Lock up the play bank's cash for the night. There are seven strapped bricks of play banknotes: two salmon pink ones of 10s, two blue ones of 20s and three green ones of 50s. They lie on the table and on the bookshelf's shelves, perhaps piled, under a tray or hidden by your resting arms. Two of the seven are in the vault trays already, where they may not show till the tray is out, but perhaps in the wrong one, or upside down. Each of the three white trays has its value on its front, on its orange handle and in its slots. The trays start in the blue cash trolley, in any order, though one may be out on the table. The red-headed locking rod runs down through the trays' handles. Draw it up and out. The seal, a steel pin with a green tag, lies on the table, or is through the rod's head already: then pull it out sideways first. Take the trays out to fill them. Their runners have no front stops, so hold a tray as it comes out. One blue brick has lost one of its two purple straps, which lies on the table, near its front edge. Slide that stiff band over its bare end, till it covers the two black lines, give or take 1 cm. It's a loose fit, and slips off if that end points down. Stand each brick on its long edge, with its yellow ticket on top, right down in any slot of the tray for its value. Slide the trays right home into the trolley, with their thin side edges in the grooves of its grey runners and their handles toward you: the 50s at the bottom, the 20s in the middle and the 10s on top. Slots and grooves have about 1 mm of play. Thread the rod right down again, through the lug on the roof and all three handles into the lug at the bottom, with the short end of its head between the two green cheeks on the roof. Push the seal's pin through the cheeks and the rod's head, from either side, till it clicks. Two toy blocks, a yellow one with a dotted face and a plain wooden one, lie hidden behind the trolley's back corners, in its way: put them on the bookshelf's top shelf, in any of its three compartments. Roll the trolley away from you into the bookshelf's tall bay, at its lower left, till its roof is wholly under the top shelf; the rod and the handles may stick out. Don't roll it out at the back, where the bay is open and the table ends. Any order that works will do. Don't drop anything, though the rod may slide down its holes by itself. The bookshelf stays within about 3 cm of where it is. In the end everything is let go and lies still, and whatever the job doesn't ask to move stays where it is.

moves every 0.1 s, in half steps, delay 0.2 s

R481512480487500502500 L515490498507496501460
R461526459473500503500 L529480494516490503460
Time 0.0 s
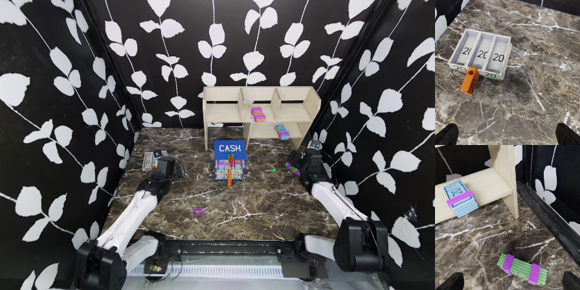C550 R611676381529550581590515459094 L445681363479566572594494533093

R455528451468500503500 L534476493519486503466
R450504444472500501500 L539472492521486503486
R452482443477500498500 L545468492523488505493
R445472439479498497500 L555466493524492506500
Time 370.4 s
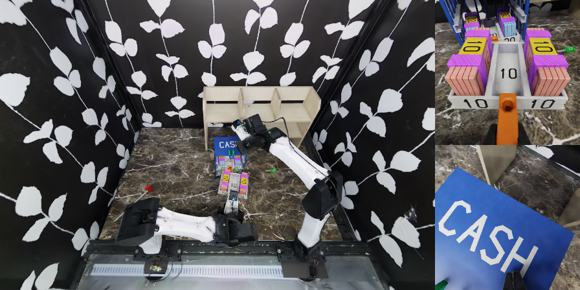C550 R530666391468582547584502554002 L521686327516544588598501481016

R507510498 L493454532515486489490
R507510498 L493454532515486489490
R506510497 L493454532515486489490
R506510497 L493454532515486489490
R506510497 L493454532515486489490
R506510497 L500500500500500500490
R507510498
R507510498
R506510497 L496490504
R506510497 L496482507506496497490
R506510497 L499492504504498498490
R507510498 L501498501500500500490
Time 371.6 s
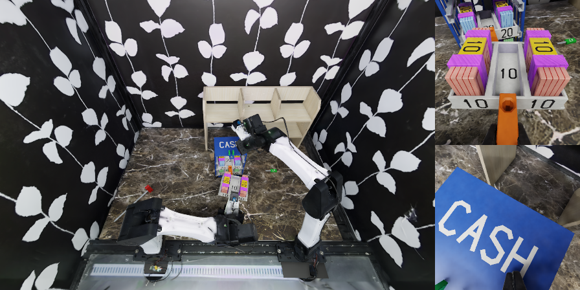C550 R530666391468582547584502554002 L521689326517548586598502480016

R507510498
R506510497 L499496501
R506510497 L497494503
R507510498 L497492503
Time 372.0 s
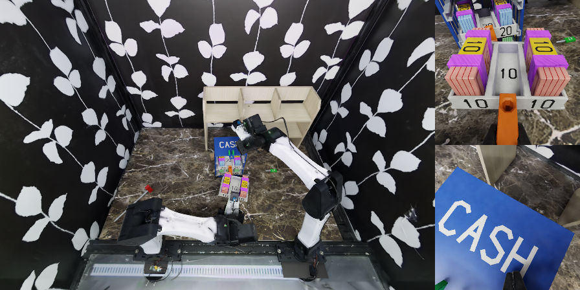C550 R530666391468582547584502554002 L521689326517549586598501479016

R507510498 L496492504
R506510497 L496492504
R506510497 L496492504
R507510498 L497492503
R506510497 L497492503
R506510497 L497492503
R506510497 L497492503
R507510498 L497492503
R506510497 L499492504
R506510497 L499492504
R506510497 L500494503
R506510497 L500496503
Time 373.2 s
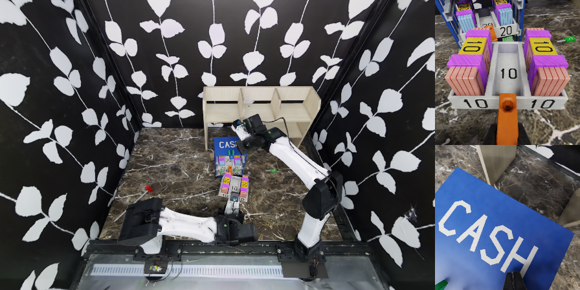C550 R530666391468582547584502554002 L521689326517549586598502479016

R507510498 L501496501
R506510497
R506510497
R506510497
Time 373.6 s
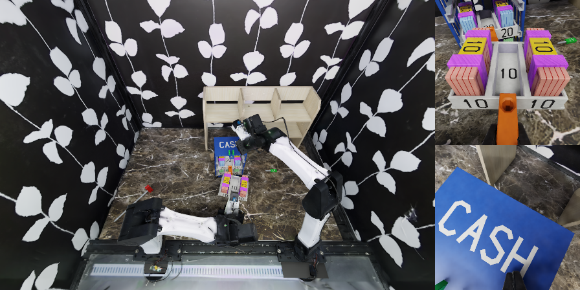C550 R530666391468582547584502554002 L521689326517548586598502480016

R507510498 L500492492501500499490
R507510498 L499486486503500500490
R506510497 L495474485507498495490
R506510497 L492462490511498488490
R507510498 L488456492513498485490
R506510497 L484452497513498482490
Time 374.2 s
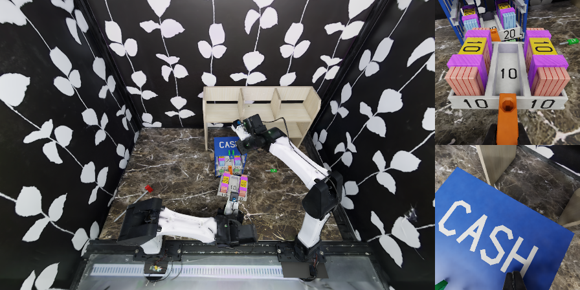C550 R530666391468582547584502554002 L520688325515546587598504481016

R506510497 L479458497512500484490
R506510497 L477470495509500487490
R507510498 L484484494507502493490
R506510497 L494492492504502496490
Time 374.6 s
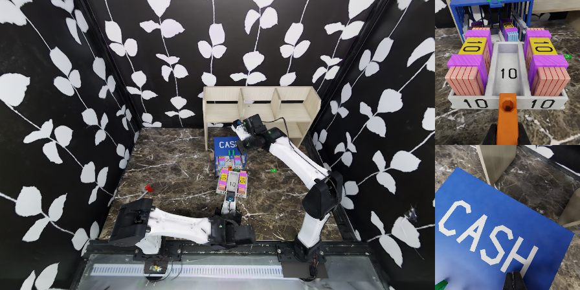C550 R530666391468582547584502554002 L518681325518540590598497482016

R506510497 L500500492
R506510497 L501504493
R507510498 L500504494
R506510497 L500504494
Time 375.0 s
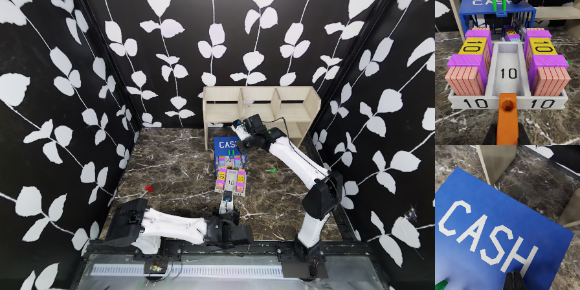C550 R530666391468582547584502554002 L517679325518538591598495482016

R506510497 L500504494
R507510498 L500502494
R506510497 L500498497
R506510497
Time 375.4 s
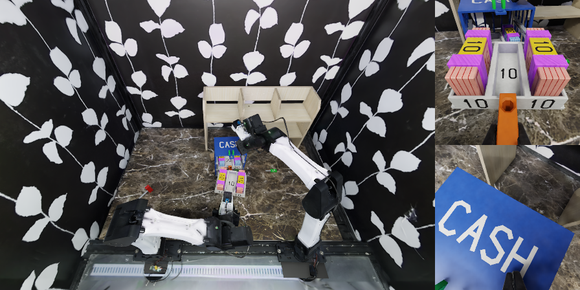C550 R530666391468582547584502554002 L517679325519537591598495482016

R506510497
R507510498
R507510498
R506510497 L505502510
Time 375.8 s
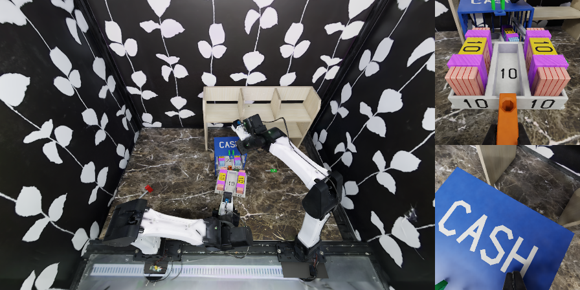C550 R530666391468582547584502554002 L517679324520537591598494481016

R507510498 L509502519
R506510497 L513502525500498503490
R506510497 L511504529499496504490
R507510498 L511506529497494506490
R506510497 L514508526496496504490
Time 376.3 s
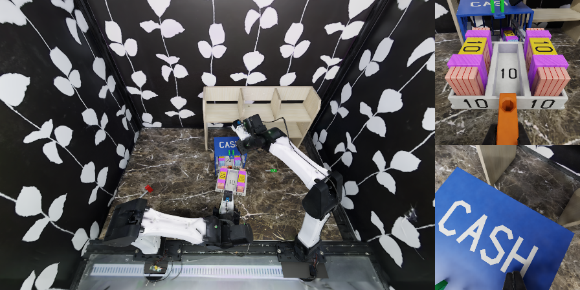C550 R530666391468582547584502554002 L517678326519536591598495482016

R506510497 L517508523496496502490
R507510498 L519504520497496500490
R507510498 L524504519
R506510497 L525504520496496499490
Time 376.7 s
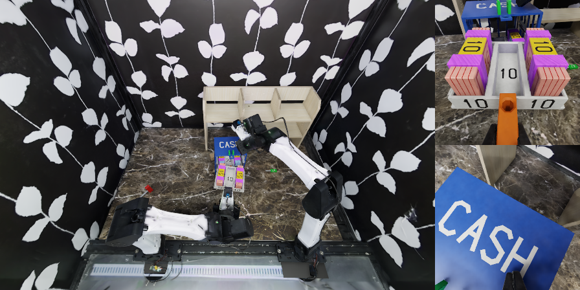C550 R530666391468582547584502554002 L516679330515536592599497485016

R507510498 L524502519496496499490
R506510497 L522502514
R506510497 L517504508
R506510497 L514506505
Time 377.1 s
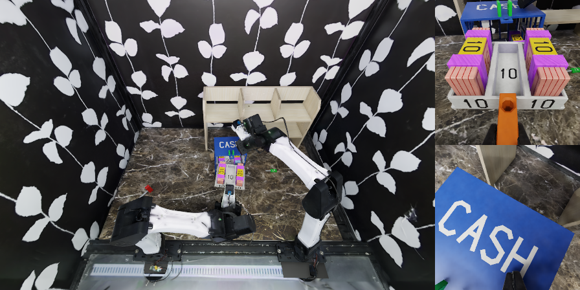C550 R530666391468582547584502554002 L518679333512536592599497488016

R507510498 L514506505
R506510497 L514506505
R507510498 L514506505
R507510498 L513506504
R506510497 L508506500
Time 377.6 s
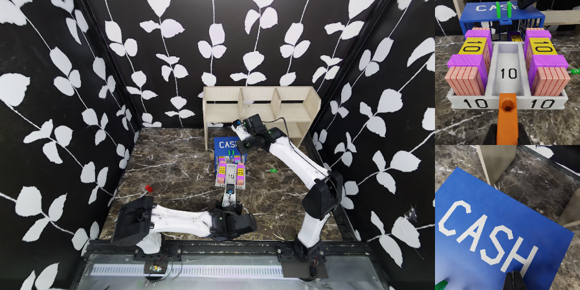C550 R530666391468582547584502554002 L519679333512536593599497488016

R506510497 L506506500
R506510497 L504506498
R507510498 L503504500
R507510498
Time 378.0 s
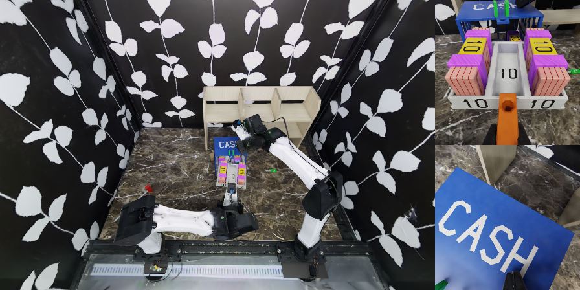C550 R530666391468582547584502554002 L520679334512537592599497488016

R506510497
R506510497
R506510497
R507510498 L502500507500498500490
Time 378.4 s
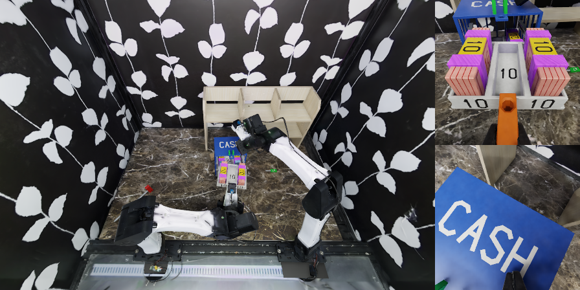C550 R530666391468582547584502554002 L520680334512538592599497488016

R506510497 L504500514500494500490
R506510497 L505500521500494500490
R507510498 L505502521500492500490
R507510498 L501502520500494500490
R506510497 L504500520500494500490
R506510497 L499500516
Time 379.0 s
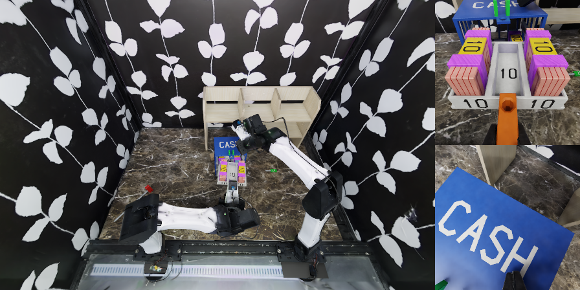C550 R530666391468582547584502554002 L521680337509538592600497491016

R507510498 L498498514501494499490
R507510498 L493500507
R506510497 L489500503
R507510498 L489502501
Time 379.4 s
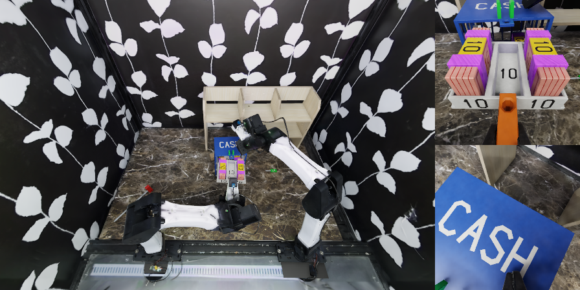C550 R530666391468582547584502554002 L521680340506538592600497495016

R507510498 L490502502500498500490
R506510497 L490500502
R506510497 L490498502
R507510498 L492498500
R507510498 L492498500
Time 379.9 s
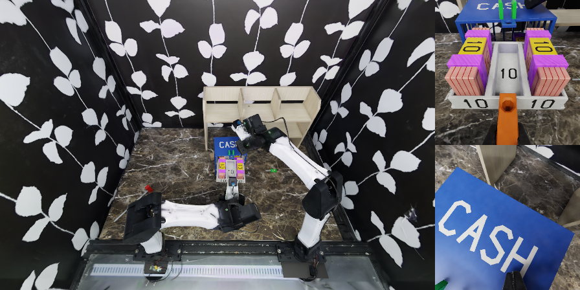C550 R530666391468582547584502554002 L520680341505538592600497496016

R506510497 L493498499
R506510497 L493498499
R506510497 L493500499
R506510497 L493498499
R507510498 L493498499
R507510498 L493500499
R506510497 L494500500
R506510497 L494500500
R507510498 L496500502
R507510498 L496500502
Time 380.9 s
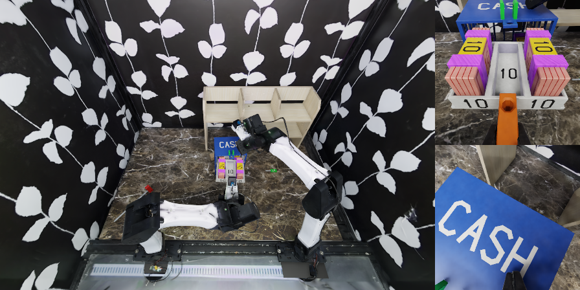C550 R530666391468582547584502554002 L520680341506539592600497495016

R506510497 L496502502
R506510497 L496500502
R506510497
R507510498
R507510498
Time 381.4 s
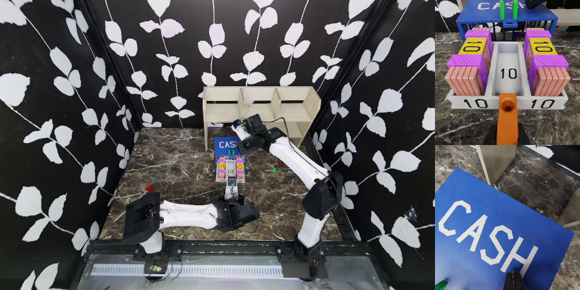C550 R530666391468582547584502554002 L520680341506539592600497495016

R507510498
R506510497
R506510497 L500500506501496501490
R506510497 L501500511
R507510498 L504500517503494500490
R506510497 L505500521501492499490
R506510497 L507498525501490499490
R506510497 L509500529501490501490
R507510498 L507500525501492501490
R507510498 L504502517503494503490
R506510497 L502502513503494503490
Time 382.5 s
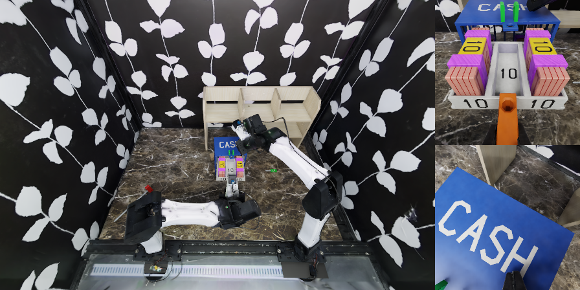C550 R530666391468582547584502554002 L520680343504539592600496497016

R506510497 L502502513503494503490
R507510498 L502502513503494503490
R506510497 L502502513503494503490
R507510498 L502500510
R507510498 L500500506
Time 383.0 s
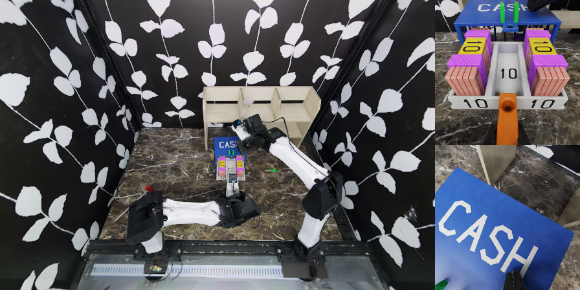C550 R530666391468582547584502554002 L521680343503539592600496498016

R507510498
R506510497
R506510497
R507510498
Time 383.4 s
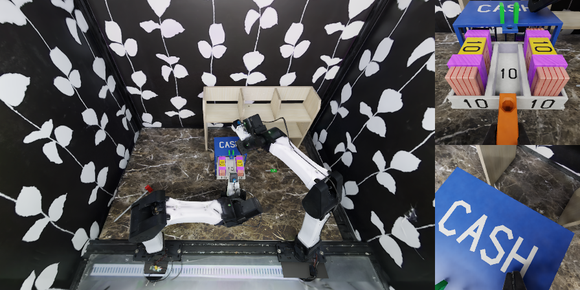C550 R530666391468582547584502554002 L521680344502538592600497499016

R507510498
R507510498 L499500504501496501490
R507510498 L499500510501492501490
R506510497 L504500514501492501490
R506510497 L509500517500492500490
R507510498 L510498525
R507510498 L514496532
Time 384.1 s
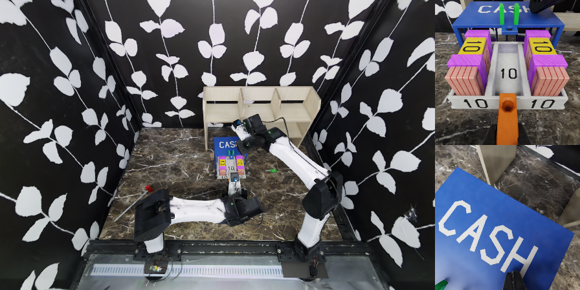C550 R530666391468582547584502554002 L522680346499538593600497502016

R506510497 L512494538
R507510498 L512494543
R507510498 L511494548
R507510498 L510494549499506499490
